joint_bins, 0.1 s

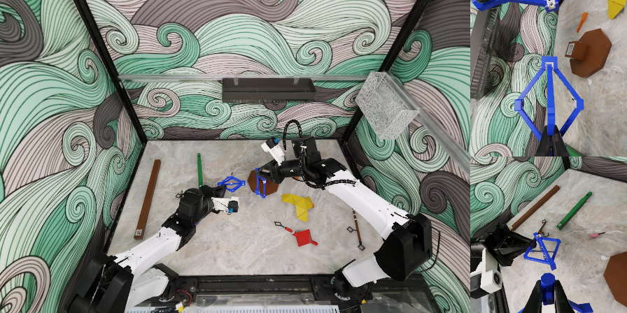R joints 27 87 76 -28 -38 3, 323 -20 262, 26 83 -50, 76 -50 -42, 13. L joints -29 64 24 26 6 72, 309 111 181, 79 -56 -25, -38 -14 -91, 4. Camera -135 75 876, 65 -1 -76, -1 -100 1

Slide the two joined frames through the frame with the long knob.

126 131 121 142 122 129 0 128 128 128 128 128 128 0
